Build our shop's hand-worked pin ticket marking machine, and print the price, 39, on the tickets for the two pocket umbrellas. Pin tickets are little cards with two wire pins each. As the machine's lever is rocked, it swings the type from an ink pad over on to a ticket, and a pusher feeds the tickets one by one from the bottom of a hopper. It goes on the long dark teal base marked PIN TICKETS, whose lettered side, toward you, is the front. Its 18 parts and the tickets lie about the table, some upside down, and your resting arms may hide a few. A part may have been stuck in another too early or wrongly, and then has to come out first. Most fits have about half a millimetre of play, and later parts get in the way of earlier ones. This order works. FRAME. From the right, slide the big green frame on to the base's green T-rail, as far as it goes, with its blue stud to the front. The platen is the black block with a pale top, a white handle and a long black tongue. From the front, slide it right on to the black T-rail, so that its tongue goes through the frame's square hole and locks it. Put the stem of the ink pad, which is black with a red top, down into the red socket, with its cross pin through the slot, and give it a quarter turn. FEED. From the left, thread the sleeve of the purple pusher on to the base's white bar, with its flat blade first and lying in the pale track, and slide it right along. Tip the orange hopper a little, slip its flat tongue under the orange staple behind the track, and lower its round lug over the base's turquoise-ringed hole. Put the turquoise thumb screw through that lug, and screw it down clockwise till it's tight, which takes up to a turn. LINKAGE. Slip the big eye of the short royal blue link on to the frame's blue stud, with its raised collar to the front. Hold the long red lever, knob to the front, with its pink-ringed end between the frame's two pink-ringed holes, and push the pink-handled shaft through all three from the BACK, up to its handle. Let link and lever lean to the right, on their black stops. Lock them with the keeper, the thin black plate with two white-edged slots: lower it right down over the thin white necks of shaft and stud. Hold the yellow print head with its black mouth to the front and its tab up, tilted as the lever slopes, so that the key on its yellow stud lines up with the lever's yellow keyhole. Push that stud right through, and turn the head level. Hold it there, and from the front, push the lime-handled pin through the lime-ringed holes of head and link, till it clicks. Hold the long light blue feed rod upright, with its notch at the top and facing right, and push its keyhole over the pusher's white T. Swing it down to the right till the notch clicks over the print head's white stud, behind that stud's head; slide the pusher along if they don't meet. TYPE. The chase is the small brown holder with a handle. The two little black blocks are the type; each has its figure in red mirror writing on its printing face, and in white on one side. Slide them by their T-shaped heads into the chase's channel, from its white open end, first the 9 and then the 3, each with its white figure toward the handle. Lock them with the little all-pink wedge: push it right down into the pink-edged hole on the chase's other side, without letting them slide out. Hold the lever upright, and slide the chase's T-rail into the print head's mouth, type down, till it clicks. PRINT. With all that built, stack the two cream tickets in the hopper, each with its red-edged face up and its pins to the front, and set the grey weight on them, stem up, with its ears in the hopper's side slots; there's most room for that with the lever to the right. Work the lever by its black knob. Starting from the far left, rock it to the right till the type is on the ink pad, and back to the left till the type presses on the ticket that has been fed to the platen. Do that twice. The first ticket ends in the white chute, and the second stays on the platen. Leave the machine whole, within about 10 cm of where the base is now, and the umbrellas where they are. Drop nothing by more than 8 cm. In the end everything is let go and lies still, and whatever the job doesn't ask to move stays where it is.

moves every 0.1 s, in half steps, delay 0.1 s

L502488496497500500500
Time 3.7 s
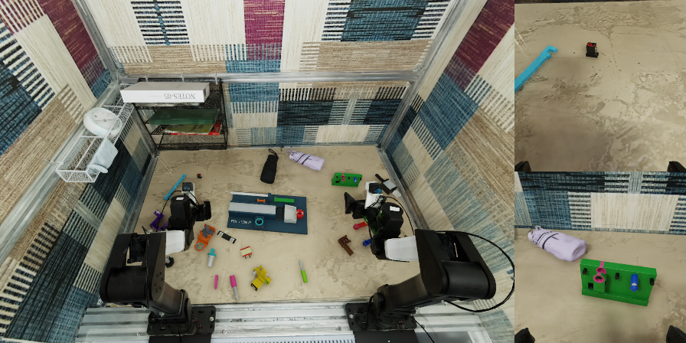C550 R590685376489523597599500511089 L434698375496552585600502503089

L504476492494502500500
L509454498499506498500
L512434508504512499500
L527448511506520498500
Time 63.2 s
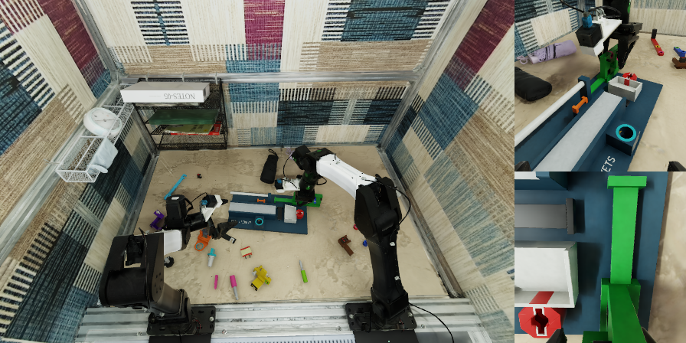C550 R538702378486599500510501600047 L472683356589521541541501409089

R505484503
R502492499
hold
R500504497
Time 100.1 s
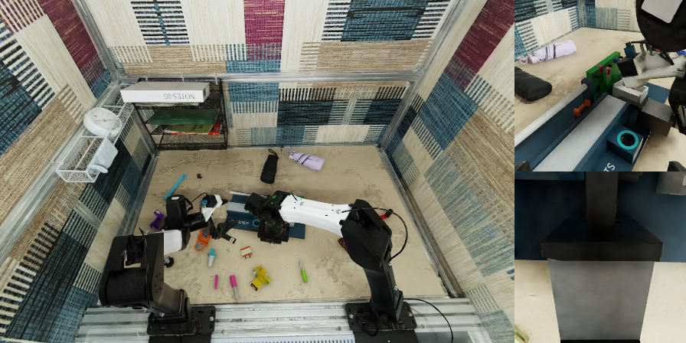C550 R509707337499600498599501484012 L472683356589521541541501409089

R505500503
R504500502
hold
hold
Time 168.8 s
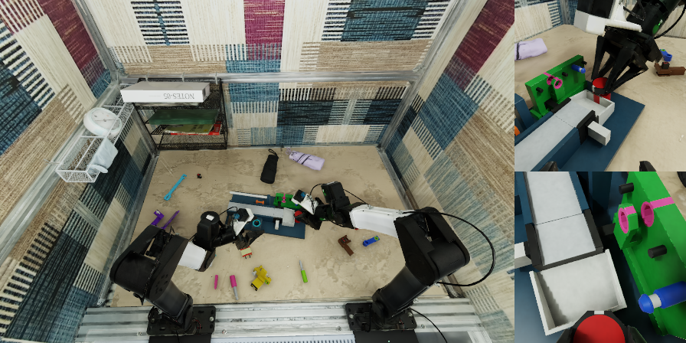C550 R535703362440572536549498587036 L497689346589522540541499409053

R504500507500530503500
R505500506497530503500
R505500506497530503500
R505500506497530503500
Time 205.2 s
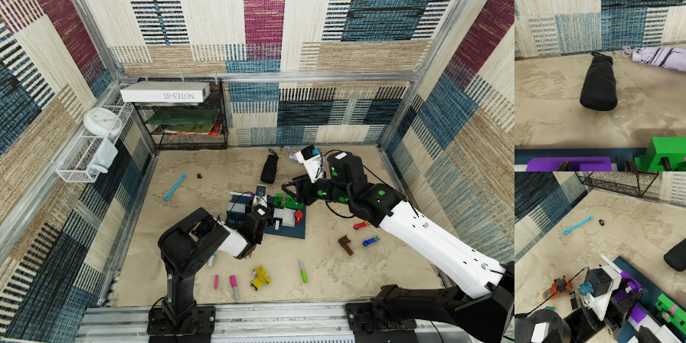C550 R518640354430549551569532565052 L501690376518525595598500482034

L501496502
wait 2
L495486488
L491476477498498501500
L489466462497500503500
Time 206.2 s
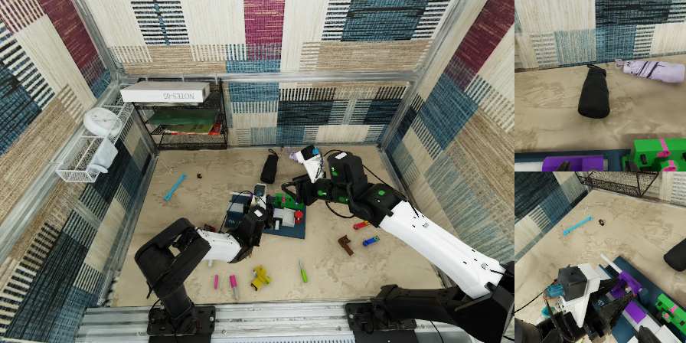C550 R518640354430549551569532565052 L500679369521523595598499478034

L444486505487506524500
L421476512486508527500
L408468512486510527500
L402462499485514529500
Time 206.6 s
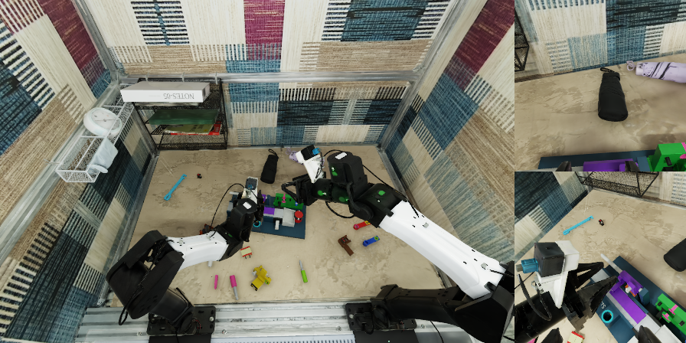C550 R518640354430549551569532565052 L488670372519526595597506478034

L402464489482516528500
L411492478478518529500
L423516474472518529500
L441534474471516525500
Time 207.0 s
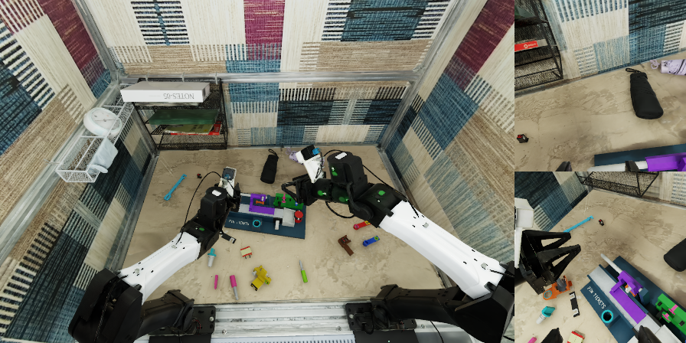C550 R518640354430549551569532565052 L470662370519532593596515476034

L453558472464516523500
L456568469461514519500
L464562473466512516500
L467564467465512511500
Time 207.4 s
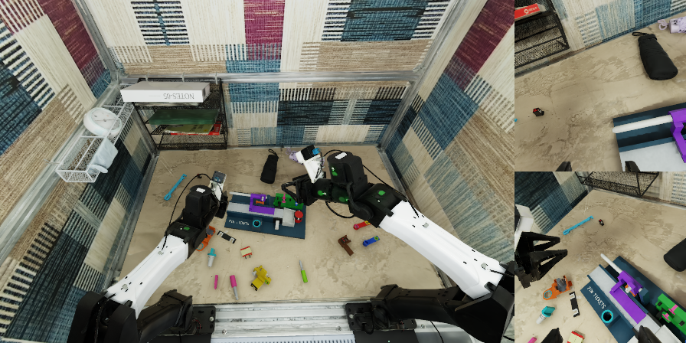C550 R518640354430549551569532565052 L461670366518549585593520469034

L469568463464512510500
L470564465465510508500
L469566458463510505500
L470570449460510502500
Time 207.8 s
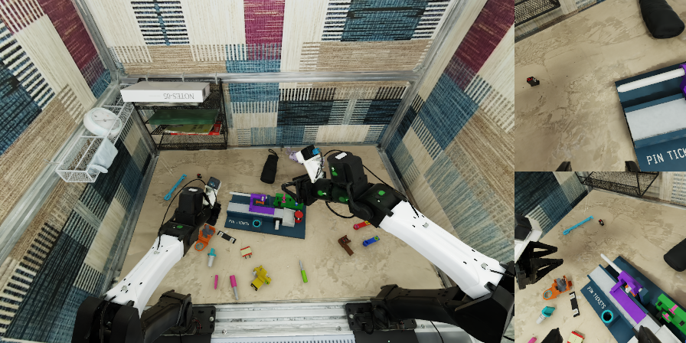C550 R518640354430549551569532565052 L455679362518562576591519463034

L473564452463508500500
L477560451465508498500
L484554453468508496500
L485550455469506497500
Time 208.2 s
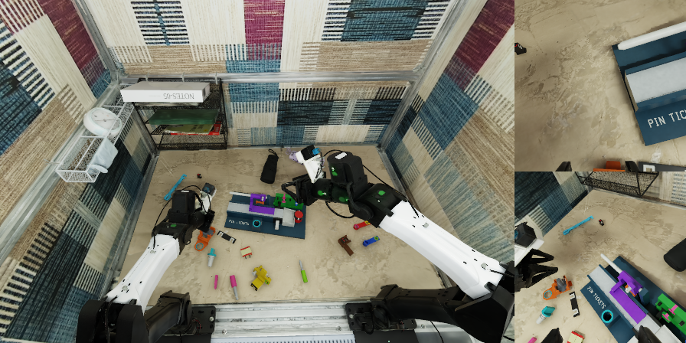C550 R518640354430549551569532565052 L450685356519573566590513459034

L490544461473506496500
L493540464476506497500
L493536470479504497500
L494536471481502496500
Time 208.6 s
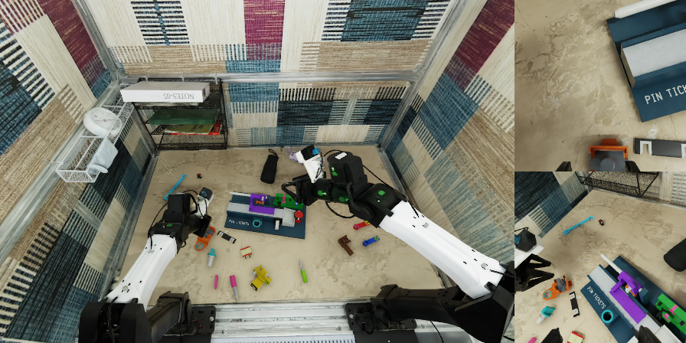C550 R518640354430549551569532565052 L448688353521577560590509457034

L494534471481502496500
L494534474481502496500
L494532474482502494500
L495532475482500494500
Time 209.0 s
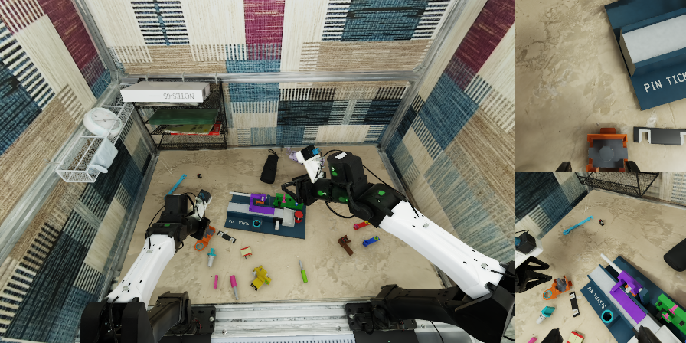C550 R518640354430549551569532565052 L447690350522580556590507456034

L498528479483500496500
L500526482486502496500
L501524483487502498500
L501522486490500498500
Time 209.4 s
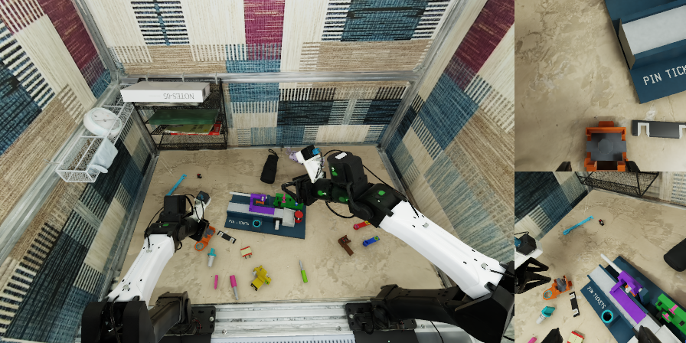C550 R518640354430549551569532565052 L447691349522581555590505456034

L501522486490500498500
L501522486490500498500
L501518489490500498500
L500512494493500498500
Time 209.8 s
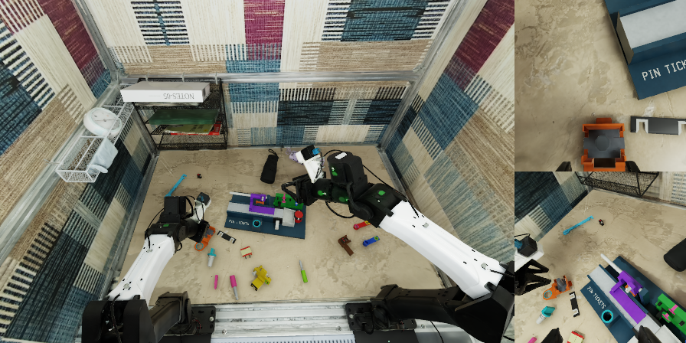C550 R518640354430549551569532565052 L447693348523582552590503456034

L500506497
hold
hold
hold
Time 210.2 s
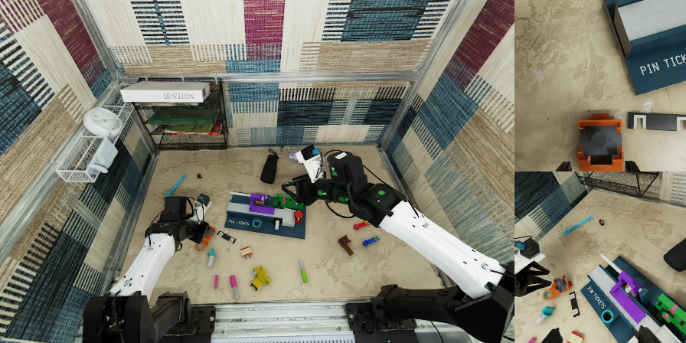C550 R518640354430549551569532565052 L447694348523583551590502456034

L501506510504498502500
L501516517507496505500
L506526519507496505500
L505530522507496505500
L505516525508496504500
L501512526508496504500
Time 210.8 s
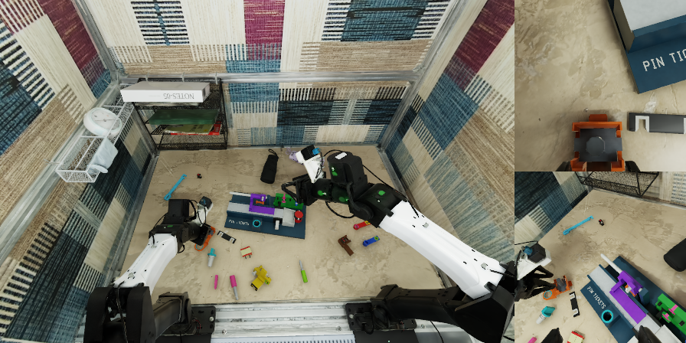C550 R518640354430549551569532565052 L447700348522584549590502456034

L501508523508496504500
L501512520508496504500
L503514516505496503500
L500508516505496503500
